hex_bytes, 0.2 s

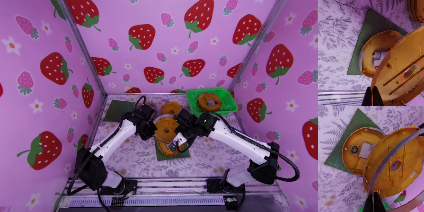R 114 660 331, -26 93 25, -67 -36 65, 3. L -35 710 367, 36 92 14, 79 -38 48, 2. Camera 874, 0 77 64, 100 0 0

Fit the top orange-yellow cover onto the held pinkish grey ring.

7FA7FF7FC800800800FC57C17C67D1808801804FFF
